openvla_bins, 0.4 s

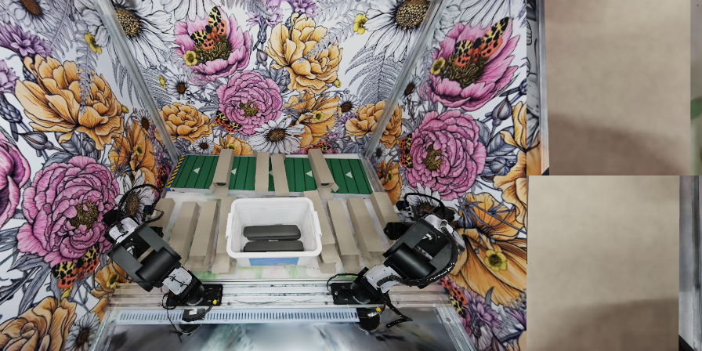R 546 230 841, 2 25 97, 100 0 -2, 70. L -464 255 852, -6 32 94, 100 3 5, 69. Camera 853, -3 -67 -74

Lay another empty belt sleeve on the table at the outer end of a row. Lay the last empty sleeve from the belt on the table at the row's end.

128 128 128 128 128 128 176 128 128 127 128 128 128 169
